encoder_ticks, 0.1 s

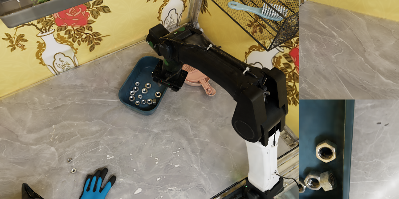R joints 9 123 111 -73 -3 62, 431 -231 116, 7 6 -100, -80 -60 -9, 40. L joints -2 75 3 61 -11 -10, 319 331 118, 96 17 -20, 20 -97 14, 90. Camera 124 -14 744, 41 -20 -89, -47 -88 -2
2154,3448,3310,1215,2019,2756,40,2030,2906,2078,2740,1926,1934,90

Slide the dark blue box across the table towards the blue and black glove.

2153,3442,3298,1232,2013,2763,41,2030,2906,2078,2740,1926,1934,90
